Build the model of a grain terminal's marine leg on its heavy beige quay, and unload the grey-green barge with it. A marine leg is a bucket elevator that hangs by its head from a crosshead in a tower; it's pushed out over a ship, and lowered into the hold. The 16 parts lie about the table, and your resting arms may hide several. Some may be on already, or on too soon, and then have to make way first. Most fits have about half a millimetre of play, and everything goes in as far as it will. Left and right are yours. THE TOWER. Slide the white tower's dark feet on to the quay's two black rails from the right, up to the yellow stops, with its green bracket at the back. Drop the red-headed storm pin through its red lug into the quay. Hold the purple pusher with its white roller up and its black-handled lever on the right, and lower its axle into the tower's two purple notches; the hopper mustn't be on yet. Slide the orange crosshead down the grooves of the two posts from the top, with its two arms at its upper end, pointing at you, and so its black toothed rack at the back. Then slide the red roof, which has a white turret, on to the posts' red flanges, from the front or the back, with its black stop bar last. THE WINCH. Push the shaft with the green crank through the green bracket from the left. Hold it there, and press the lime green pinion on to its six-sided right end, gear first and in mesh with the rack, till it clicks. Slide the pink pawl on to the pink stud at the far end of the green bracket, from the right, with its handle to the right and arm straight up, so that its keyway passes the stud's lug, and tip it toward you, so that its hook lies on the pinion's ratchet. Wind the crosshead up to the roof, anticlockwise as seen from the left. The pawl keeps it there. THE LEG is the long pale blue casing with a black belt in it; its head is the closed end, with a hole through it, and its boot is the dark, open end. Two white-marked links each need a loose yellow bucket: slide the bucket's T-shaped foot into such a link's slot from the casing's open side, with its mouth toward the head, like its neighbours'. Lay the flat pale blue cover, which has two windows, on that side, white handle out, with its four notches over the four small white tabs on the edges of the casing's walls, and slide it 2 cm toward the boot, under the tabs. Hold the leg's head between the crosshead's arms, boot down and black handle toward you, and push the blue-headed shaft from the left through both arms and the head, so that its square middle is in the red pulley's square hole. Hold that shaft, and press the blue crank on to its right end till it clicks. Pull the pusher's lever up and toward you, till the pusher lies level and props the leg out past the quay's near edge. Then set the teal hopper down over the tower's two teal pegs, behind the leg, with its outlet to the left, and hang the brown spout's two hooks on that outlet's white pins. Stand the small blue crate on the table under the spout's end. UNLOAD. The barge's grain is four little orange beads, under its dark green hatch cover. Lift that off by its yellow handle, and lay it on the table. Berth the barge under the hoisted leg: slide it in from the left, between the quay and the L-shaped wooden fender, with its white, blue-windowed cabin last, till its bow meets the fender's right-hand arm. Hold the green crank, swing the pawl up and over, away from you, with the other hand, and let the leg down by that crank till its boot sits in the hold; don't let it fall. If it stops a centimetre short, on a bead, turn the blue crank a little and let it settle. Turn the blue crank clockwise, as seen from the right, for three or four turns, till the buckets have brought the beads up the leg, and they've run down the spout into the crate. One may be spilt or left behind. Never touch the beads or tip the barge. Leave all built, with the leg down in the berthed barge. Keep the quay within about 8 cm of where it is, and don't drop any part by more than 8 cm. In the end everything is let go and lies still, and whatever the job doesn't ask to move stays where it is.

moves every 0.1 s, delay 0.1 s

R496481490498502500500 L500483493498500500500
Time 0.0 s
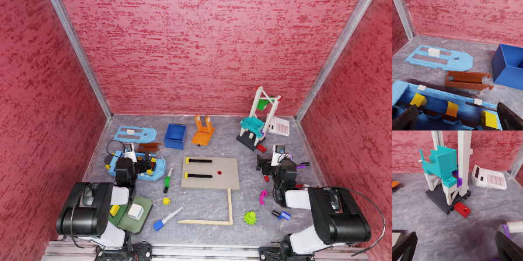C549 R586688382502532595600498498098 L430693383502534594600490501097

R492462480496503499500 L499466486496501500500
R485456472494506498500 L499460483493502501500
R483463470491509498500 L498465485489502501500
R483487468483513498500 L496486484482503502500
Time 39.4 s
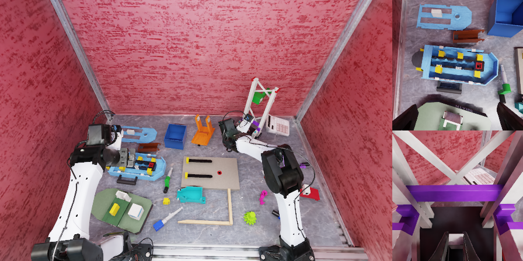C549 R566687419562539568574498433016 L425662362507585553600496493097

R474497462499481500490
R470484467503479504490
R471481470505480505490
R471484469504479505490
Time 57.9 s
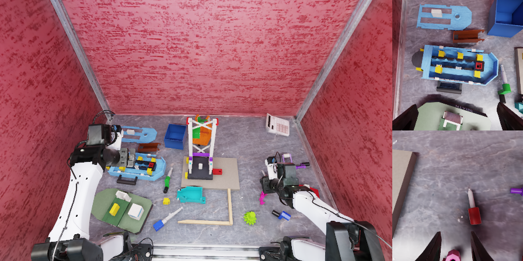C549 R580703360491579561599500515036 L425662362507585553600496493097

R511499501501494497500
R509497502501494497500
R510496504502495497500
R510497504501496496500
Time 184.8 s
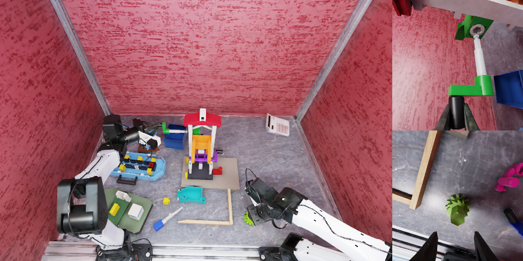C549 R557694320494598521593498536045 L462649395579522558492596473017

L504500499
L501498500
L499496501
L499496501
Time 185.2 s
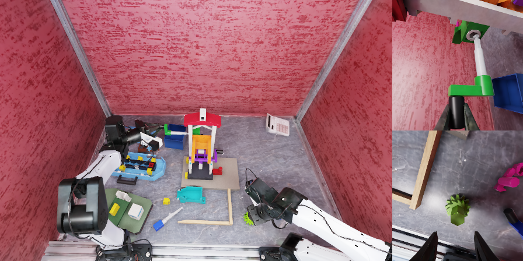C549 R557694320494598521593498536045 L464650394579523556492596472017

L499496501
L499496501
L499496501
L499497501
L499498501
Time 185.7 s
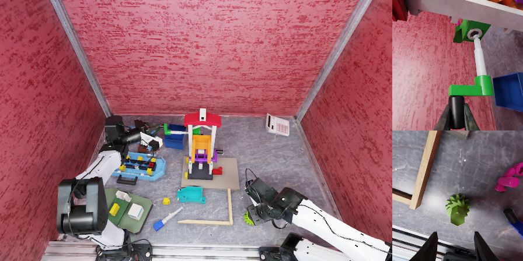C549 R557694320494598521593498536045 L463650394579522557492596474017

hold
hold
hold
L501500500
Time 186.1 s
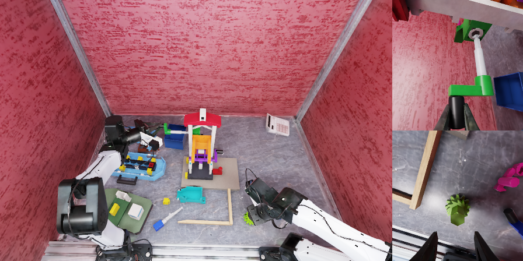C549 R557694320494598521593498536045 L463649394579522558492596474017

L502500500
L503500500
L504500500
L503500500
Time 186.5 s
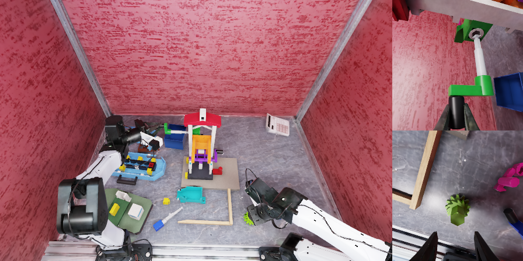C549 R557694320494598521593498536045 L464649395579522558492596474017

hold
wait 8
L501500500
L502500500
L503500500
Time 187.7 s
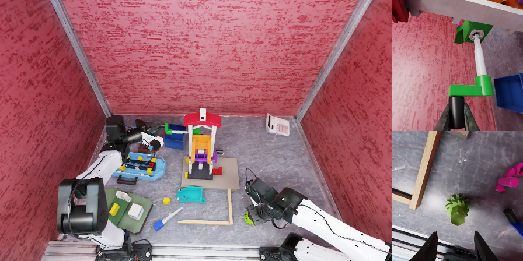C549 R557694320494598521593498536045 L464649395579522558492596474017

L504500500
L505500500
L507500500
L506500500
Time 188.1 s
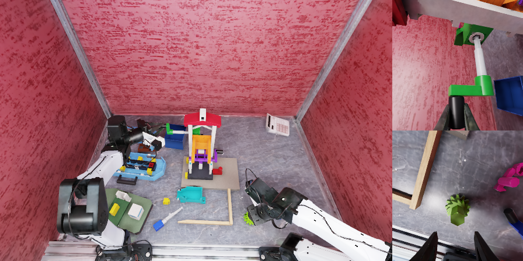C549 R557694320494598521593498536045 L466649394579522557492596474017

L507499500
L506499500
L506499500
L506499500
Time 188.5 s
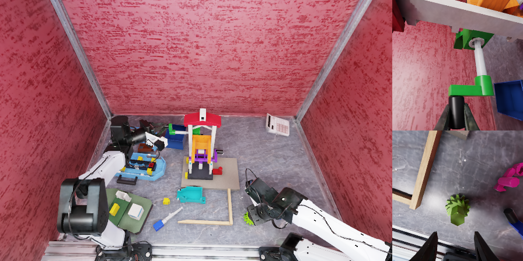C549 R557694320494598521593498536045 L469650394579522557492596474017

L507499501
L506499501
L507498501
L506499501501500499490
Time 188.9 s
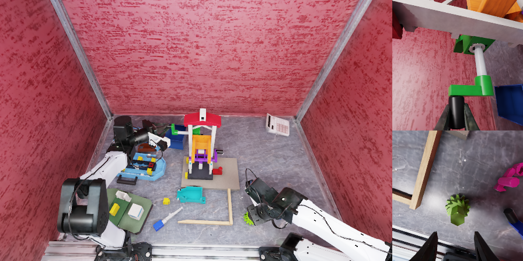C549 R557694320494598521593498536045 L471649394579522557492596474017

L506499501
L506499501
L507500501
L507500501
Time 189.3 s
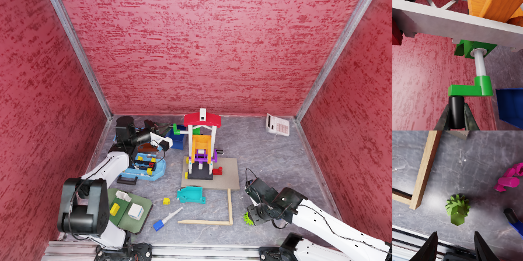C549 R557694320494598521593498536045 L474649394579522557492596474017

L508500501
L508500501
L507499502
L506500502
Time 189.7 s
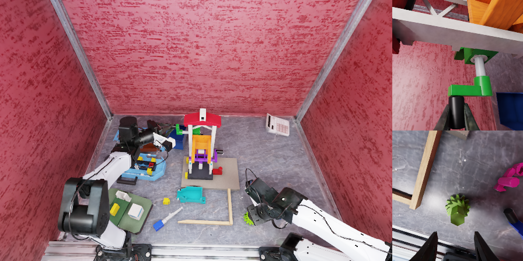C549 R557694320494598521593498536045 L476649393580522556492596474017

L506499502
L506499502
L507500502
L508499502
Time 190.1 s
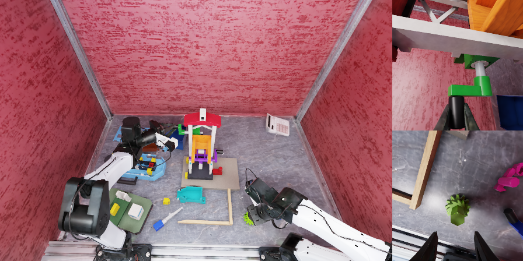C549 R557694320494598521593498536045 L479649393580522557492596474017

L507500502
L507499502
L507499503
L507499503
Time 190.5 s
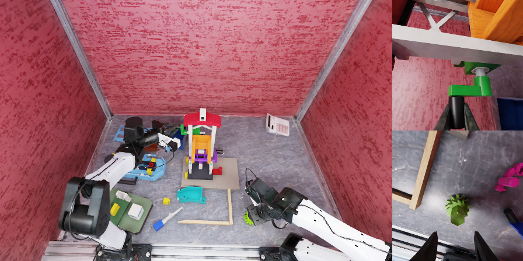C549 R557694320494598521593498536045 L481649393579522557492596474017

L508499503
L508499503
L508499503
L505499504
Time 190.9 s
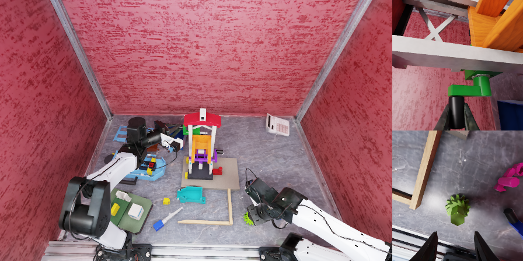C549 R557694320494598521593498536045 L484649393579522557492596474017

L503499503
L504500502
L504500502
L504499502
L503500502
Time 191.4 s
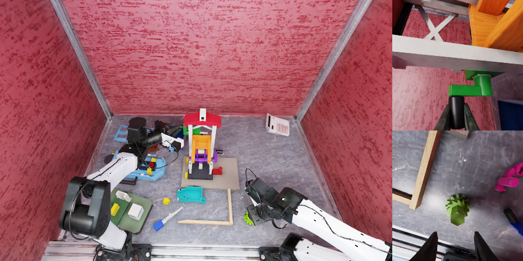C549 R557694320494598521593498536045 L484649393579522558492596474017

L503500502
L503500502
L503500501
L502500500
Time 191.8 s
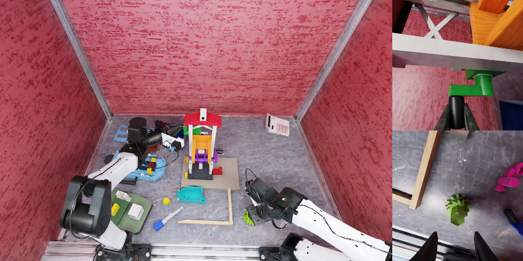C549 R557694320494598521593498536045 L484649393579521558492597475017

hold
hold
R500509502
R499516504
R499521504
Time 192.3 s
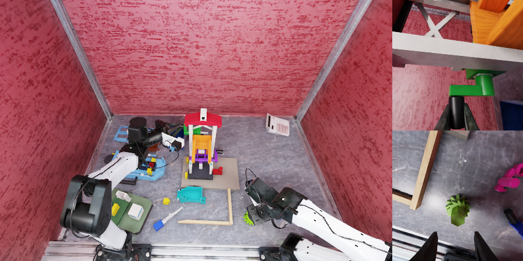C549 R557695320493597521593499536045 L484649394579521558492597475017

R500521504
R499517504
R498514504
R499514503
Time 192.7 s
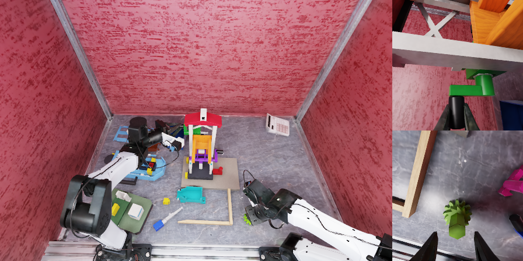C549 R557700321494598521594498535045 L484649394579521558492597475017

R500514502
R500512501
R500511501
R500511501
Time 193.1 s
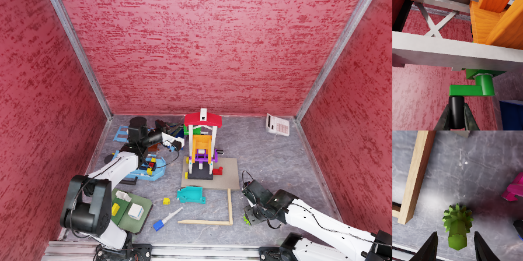C549 R556703322494597521594498535045 L484649394579521558492596475017

R501509499
R502508498
R502506498
R502505498
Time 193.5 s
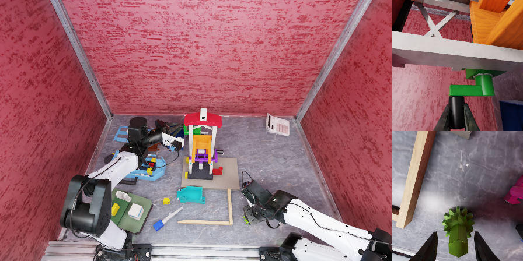C549 R556704323493597522594499535045 L484649394579521558492596475017

R502505497
R503505497
R502505497499499500460
R501503498500499500460
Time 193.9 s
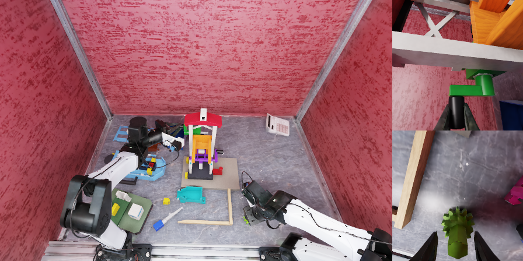C549 R556705322494597522593498536035 L484649394579521558492596475017

R500501499500499501476
R499501499500499501481
R500501499500500501481
R499501499500500500480
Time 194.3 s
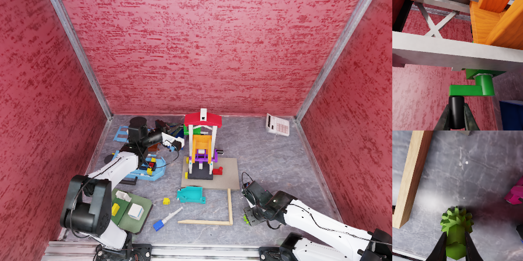C549 R557705322493597522593498536021 L484649394579521558492596475017

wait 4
R500486500 L501500496
R500472500 L500501492501500500490
R498463509499501506490 L500503489
R495457519499502512490 L500504485
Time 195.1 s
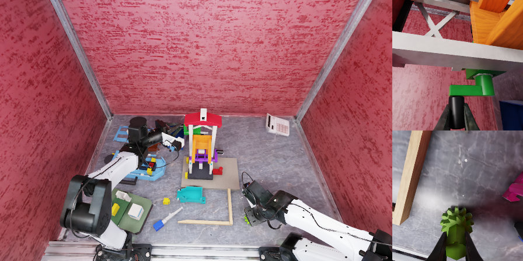C549 R557703322494598520593498536021 L484649394579521558492596475017

R493461530498503518490 L500506484
R490466532497501522490 L500508485
R486470535496499525490 L500507489
R482469537497497527490 L500506492
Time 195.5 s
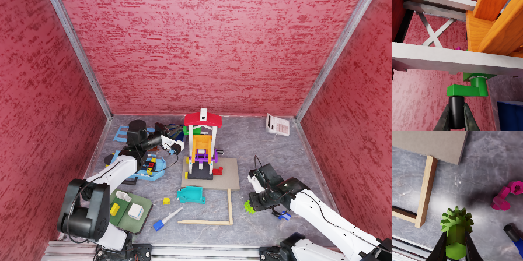C549 R558693332480596520595514526021 L484650390579521558493597476017

R482473527500495521490 L500505494
R480470529502495522490 L500505494
R481468531502497524490 L500506494
R483465540500500527490 L500505494
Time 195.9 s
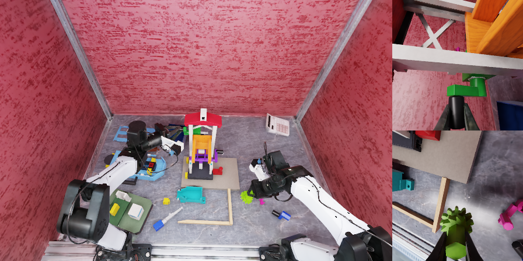C549 R556688341462591516591534524021 L484650390579520558493597476017

R483463544500501529490 L500504496
R481461543501500530490 L501503498
R480460542501500531490 L501502500
R479460542501500531490 L501502500
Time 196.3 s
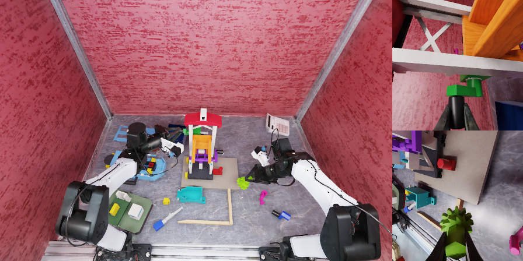C549 R556682354442580516581556517021 L484651389579520558493597476017

R478460542501501531490 L500502500
R476460542500502532490 L500502500
R475460542499503532490 L501502500
R474460543499504532490 L501502500
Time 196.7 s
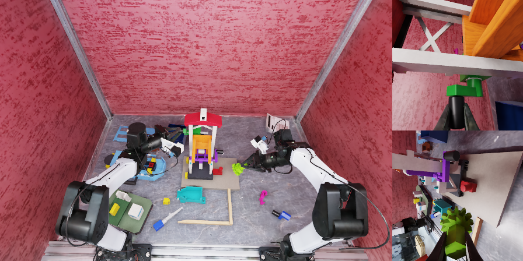C549 R553677365426565517567573514021 L484651389579520558493597476017

R474460544499504532490 L501502500
R474459545499504532490 L500502500
R473458546500503532490 L500502500
R473459545500503532490 L501502500
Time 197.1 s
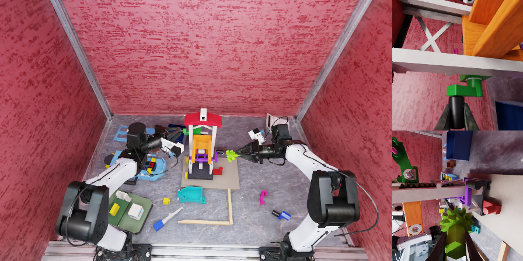C549 R547671379411540523542590505021 L484651389579520558493597476017

R472461542500502531490 L501502500
R477465534500500526490 L500502500
R482464529502500522490 L501502500
R486465522504500517490 L501502500
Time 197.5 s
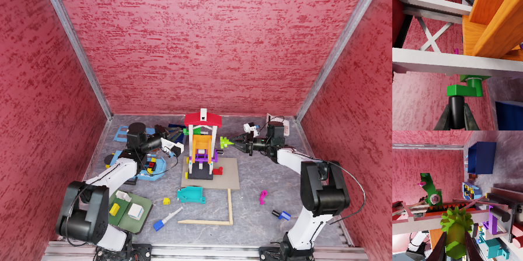C549 R541667391405518527518598499021 L484651389579520558493597476017

R489468516505500514490 L500502500
R485473511505499511490 L500502500
R482479509505499508490 L501502500
R484483508505500506490 L501502500
